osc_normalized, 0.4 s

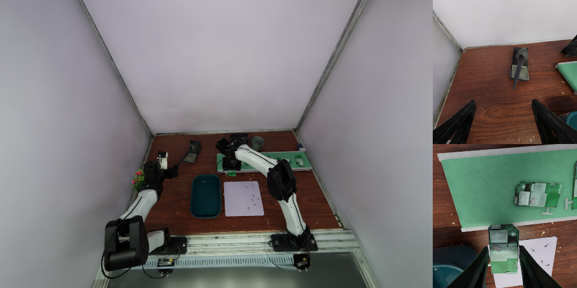R 374 -39 88, 17 -6 -98, -9 -99 4, 44. L 373 320 150, 86 -9 -50, -12 -99 -2, 86. Camera -106 35 898, 64 1 -77, -2 -100 -3

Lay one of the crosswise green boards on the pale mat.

[-0.352, -0.046, -0.001, -0.002, 0.003, 0.054, 0.03, 0.311, -0.130, -0.087, 0.015, 0.111, -0.212, -1.00]
